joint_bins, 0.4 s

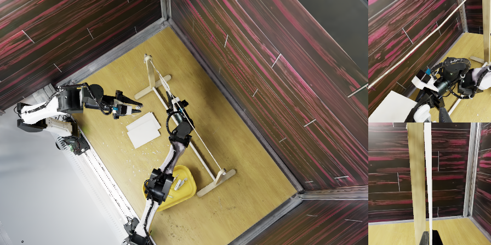R joints 31 145 114 52 -52 17, 478 143 250, 9 97 21, 100 -9 -1, 1. L joints -27 75 100 -43 10 28, 323 106 446, 75 -58 -33, -66 -64 -39, 20. Camera 261 -276 1675, 13 19 -97, 82 -58 0

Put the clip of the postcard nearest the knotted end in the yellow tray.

126 117 114 118 128 130 0 102 117 99 136 109 122 24
